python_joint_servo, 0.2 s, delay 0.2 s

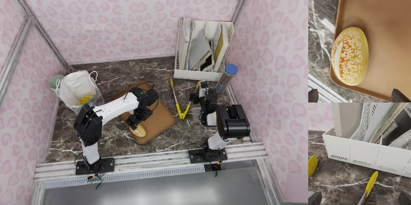R joints -5 88 13 62 -7 -4, 372 -315 105, 97 4 -24, 5 -100 5, 93. L joints -54 108 86 -76 0 -96, 190 51 96, -10 10 -99, 68 -72 -14, 92. Camera -176 -10 979, 48 -3 -88, -9 -100 -2
right.servo_j([-0.096, 1.542, 0.235, 1.074, -0.122, -0.074])
right.gripper.move(0.093)
left.servo_j([-0.934, 1.877, 1.505, -1.330, 0.007, -1.669])
left.gripper.move(0.092)

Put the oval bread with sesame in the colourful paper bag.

left.servo_j([-0.923, 1.865, 1.341, -1.177, 0.002, -1.631])
left.gripper.move(0.083)
